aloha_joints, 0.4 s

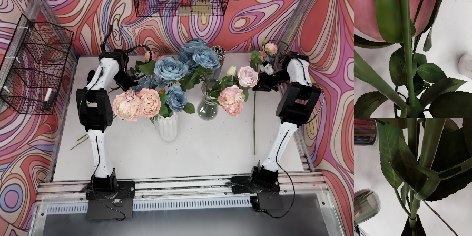R joints -21 132 113 -75 -33 -15, 439 -373 84, 15 52 -84, -7 -84 -54, 2. L joints -6 129 114 -79 25 46, 413 192 95, -10 -41 -90, -75 -57 34, 4. Camera -157 35 964, 46 -2 -89, -4 -100 0
[-0.110, 2.247, 1.983, -1.373, 0.432, 0.797, 0.04, -0.359, 2.299, 1.980, -1.302, -0.578, -0.266, 0.02]

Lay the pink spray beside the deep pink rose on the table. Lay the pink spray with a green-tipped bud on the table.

[-0.134, 2.396, 2.071, -1.349, 0.406, 0.751, 0.00, -0.338, 2.414, 2.027, -1.338, -0.547, -0.295, 0.00]
